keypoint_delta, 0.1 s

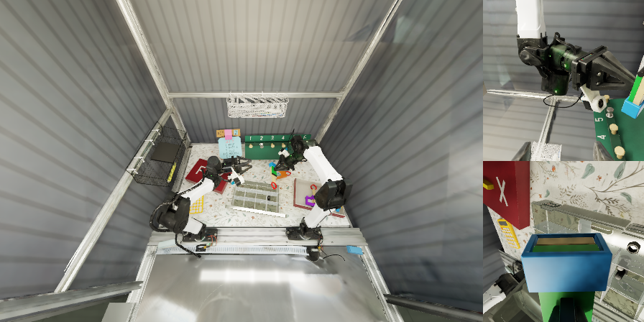R 197 674 459, -63 78 -1, 77 63 -11, 9. L 33 579 429, 99 -12 10, 12 99 -2, 46. Camera 897, -1 79 61, 100 2 0

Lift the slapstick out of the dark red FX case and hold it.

R473470502477469504458464508 L501493489503488499494480488
